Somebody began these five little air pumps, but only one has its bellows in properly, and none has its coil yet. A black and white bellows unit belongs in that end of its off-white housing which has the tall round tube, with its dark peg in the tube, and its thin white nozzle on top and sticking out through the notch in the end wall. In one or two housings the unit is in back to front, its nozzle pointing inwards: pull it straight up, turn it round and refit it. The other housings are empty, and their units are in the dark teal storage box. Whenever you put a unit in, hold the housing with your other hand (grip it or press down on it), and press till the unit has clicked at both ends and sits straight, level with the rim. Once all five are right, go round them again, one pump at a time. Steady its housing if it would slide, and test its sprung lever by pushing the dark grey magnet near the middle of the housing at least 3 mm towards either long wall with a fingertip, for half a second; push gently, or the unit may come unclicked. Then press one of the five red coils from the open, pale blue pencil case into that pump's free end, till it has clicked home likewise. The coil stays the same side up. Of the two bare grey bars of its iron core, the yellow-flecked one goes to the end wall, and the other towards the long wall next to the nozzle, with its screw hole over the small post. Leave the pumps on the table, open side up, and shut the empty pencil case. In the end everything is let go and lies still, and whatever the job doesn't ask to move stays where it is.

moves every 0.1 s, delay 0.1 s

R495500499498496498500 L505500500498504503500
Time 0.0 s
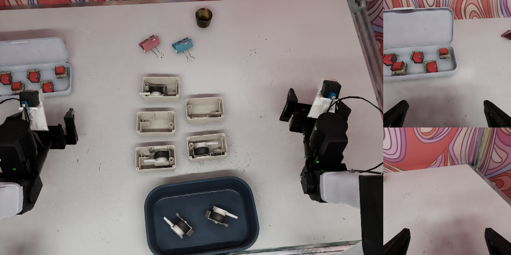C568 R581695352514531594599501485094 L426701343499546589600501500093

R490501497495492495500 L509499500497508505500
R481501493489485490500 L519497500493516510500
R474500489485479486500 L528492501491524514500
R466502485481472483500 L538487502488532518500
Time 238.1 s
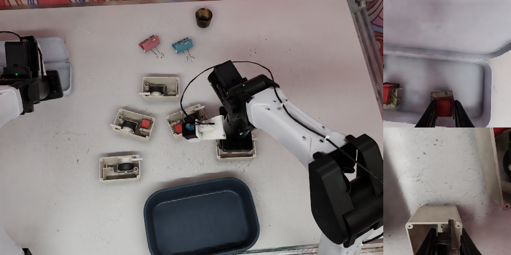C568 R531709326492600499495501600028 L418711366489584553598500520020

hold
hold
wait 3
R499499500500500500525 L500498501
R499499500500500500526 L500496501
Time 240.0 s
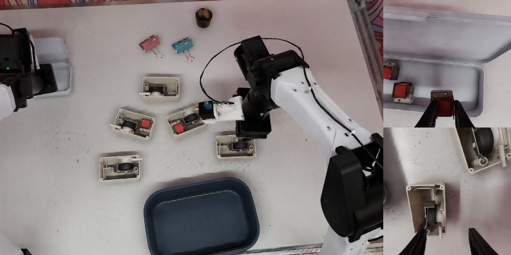C568 R540698333483598497498503600053 L417701366488582556598501520020

R549488543504497523500 L560467474503499503500
R548493541502497523500 L564477467502498503500
R541494533501497521500 L564486462500496503500
R535493528501497518500 L563489461500495503500
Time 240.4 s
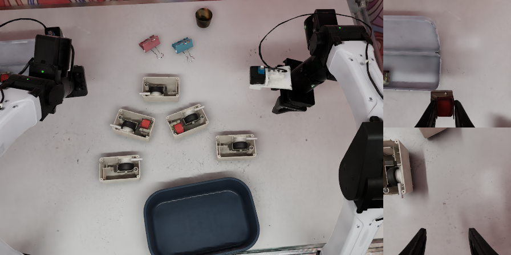C568 R561696350464593502503500600053 L440694359490581557599503513020

R521492515499496514500 L562488462500495503500
R511493507498497510500 L561486463501495503500
R499494498497497507500 L562484466502495503500
R493495494497497505500 L563485469502494503500
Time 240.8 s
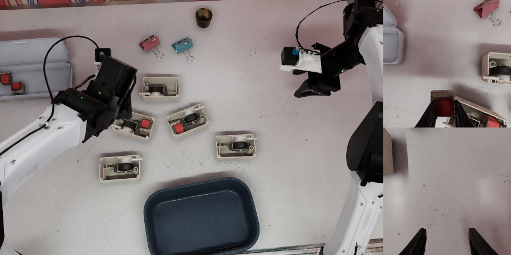C568 R572696359454589503504499600053 L465694347490583555599506509020

R492495494498498504500 L563491468500494504500
R493496496499499503500 L561495465499495505500
R494497498499499503500 L559495463499495505500
R494497498 L558494463499495506500
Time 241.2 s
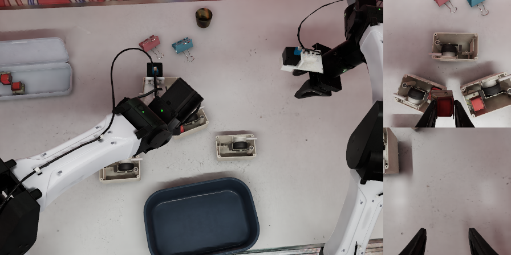C568 R572695358452588501502501600053 L488693339490583555600508506020

R495497499 L556493464499495506500
R496499499 L553494465499496507500
R497499500 L544496468499496508500
R498500500 L537498471499497509500
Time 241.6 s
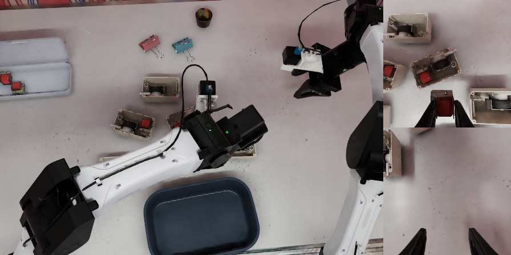C568 R571694357450587500502501600053 L513693328491584553600509503020

L524502479500497509500
L514506485500497509500
L502507493501497508500
L495506498502497507500
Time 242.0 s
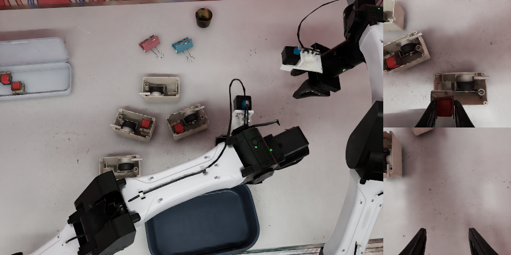C568 R571694357450587500502501600053 L531696321490586551599511501020

L491501500502497506500
L493496500503498505500
L494494500503498504500
L494494500503498504500
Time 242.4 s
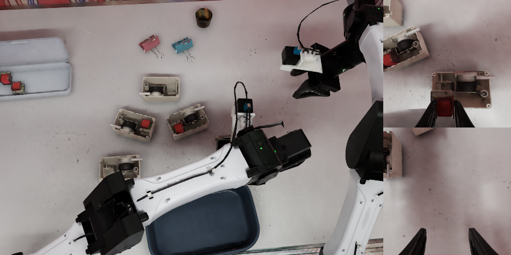C568 R571694357450587500502502600053 L530698320487586550599514502020

L494494500503498504500
L494494501503499504500
L494495501503499503500
L495496500502499502500
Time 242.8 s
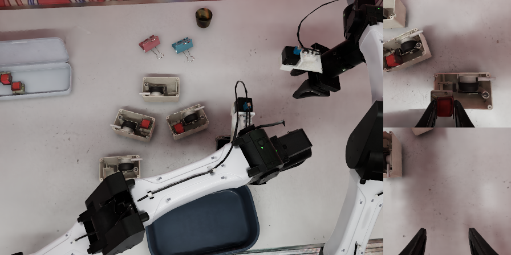C568 R571694357450587500502501600053 L530698321485585551599515504020

L497497500
L498498500
hold
hold
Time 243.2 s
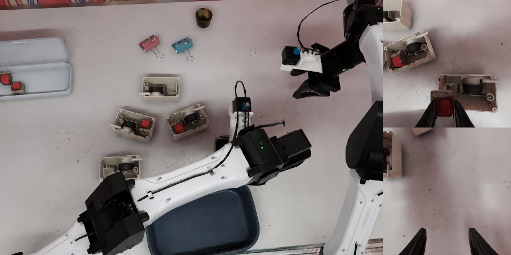C568 R571694357450587500502501600053 L528697321483584552598517505020

hold
L501500500
L502502500
L503504501
L504507502500499500500
L505509502
L506512503
L503511502
L503509502
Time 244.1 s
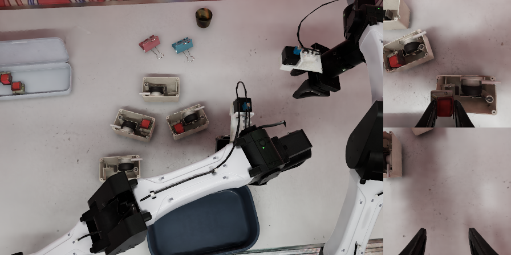C568 R571694357450587500502501600053 L529699321482584551598517506020

L503506502
L503506502
L503506501
L502506501
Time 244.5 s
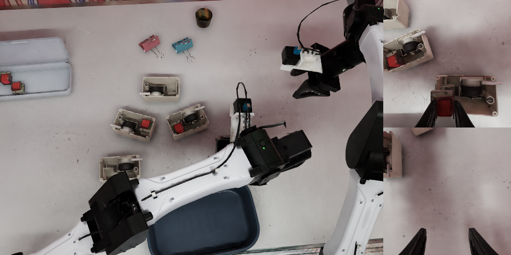C568 R571694357450587500502501600053 L529699321482584551598517506020

L502506501
L502506501
L501506501
L500504500
hold
L500498501
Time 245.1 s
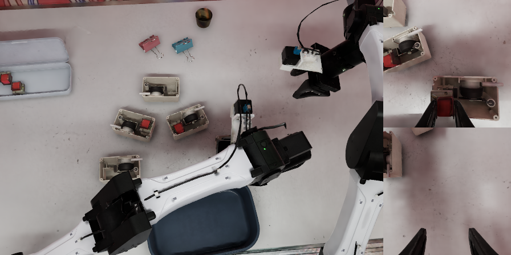C568 R571694357450587500502501600053 L530701322482584551598517506020

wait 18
L499498500
L499498500
hold
hold
L500498500
L500498501
L500497501
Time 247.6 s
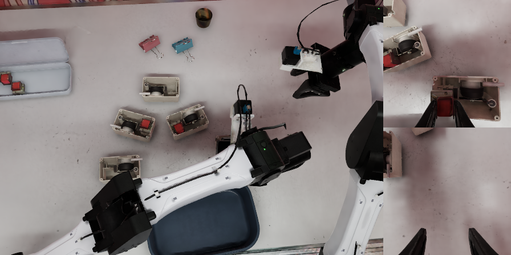C568 R571694357450587500502501600053 L529702322482584551598518506020

L500497500
L500497500
L500497500
L501497500
L501498500
hold
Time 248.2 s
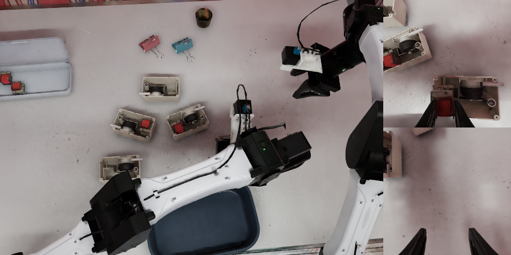C568 R571694357450587500502501600053 L529701322482584551598517506020

hold
L501500501
L502501501
L502504501
L503506501
L502509501
L501512501
L500514500
L500512500
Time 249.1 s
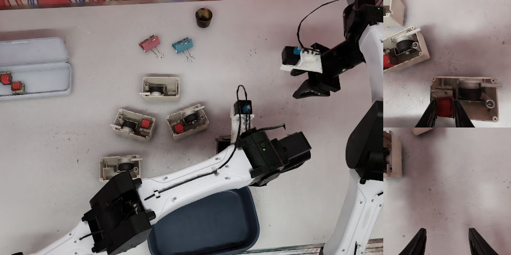C568 R571694357450587500502501600053 L530702322483584552598516506020

L501510500499500498500
L502510500499500497500
L503509500499500495500
L505509500498500493500
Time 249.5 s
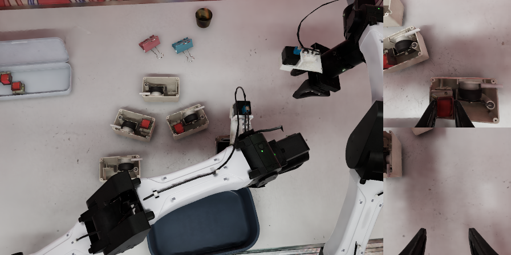C568 R571694357450587500502501600053 L530702322484583553599515506020

L504508500498500490500
L504508500498501488500
L503507501497501488500
L503506501497501488500
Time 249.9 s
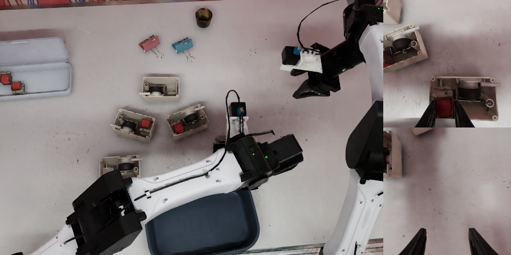C568 R571694357450587500502501600053 L529703322490583554599508506020

L502506501497500491500
L501505501497500494500
L502505501497500496500
L501506500497500497500
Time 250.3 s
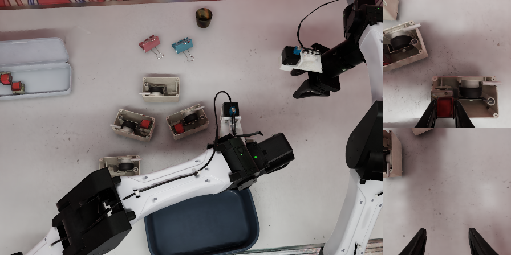C568 R571694357450587500502501600053 L528703321496585553600501506020

L501505500498500498500
L502504500
L502503500
L501503500
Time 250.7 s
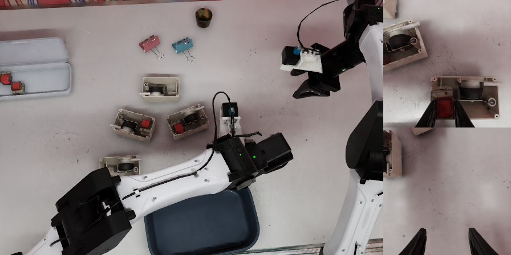C568 R571694357450587500502501600053 L528704321497585553600500506020

L501503500
L500503500
hold
hold
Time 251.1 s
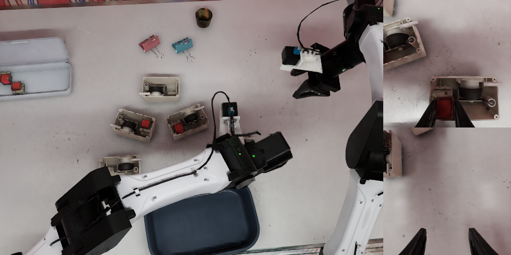C568 R571694357450587500502501600053 L528704322498585552600499506020

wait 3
L501501500
L502502500
L500507499
L499512498499500500500
L496521495496501502500
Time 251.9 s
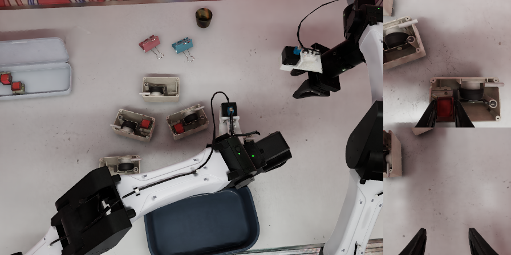C568 R571694357450587500502501600053 L528705322498585552600498506020

L492529492494501505500
L486540487491501508500
L481550483487501511500
L477554481486501514500
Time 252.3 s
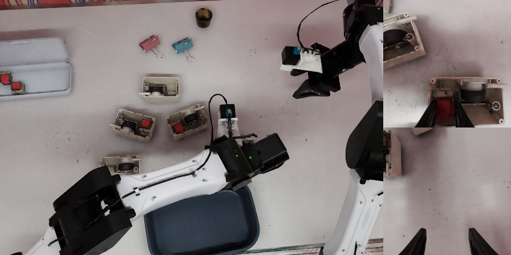C568 R571694357450587500502501600053 L528706321499585552600498506020

L473562478484501516500
L472565477483501517500
L470568476483501518500
L470568476483501518500
L470567476483501518500
L470567476483501518500
L470567476483501518500
L470567476483501518500
L470567476483501518500
L470567476483501518500
L470567476483501518500
L468571474482501518500
L466574472480501519500
L462579469479501521500
L459584466477501523500
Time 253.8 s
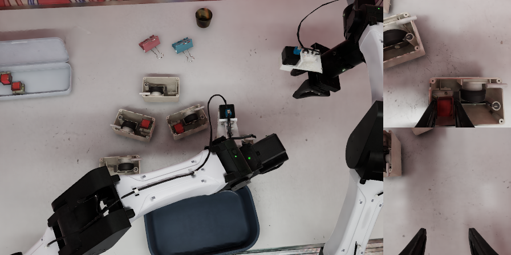C568 R571694357450587500502501600053 L528706321500585552600497506020

L456587465476501524500
L455589464475501524500
L455588464475500524500
L456588464475500524500
L456588464475500524500
L456588464475500524500
L455588464475500524500
L456588464475500524500
L456588464475501524500
L456588464475500524500
L458583467477500523500
L460578469479500522500
L466566474482500519500
L472554479485500516500
L479540485489500513500
L486526491493500509500
L492514495495500507500
L498503499498500504500
L500500500499500502500
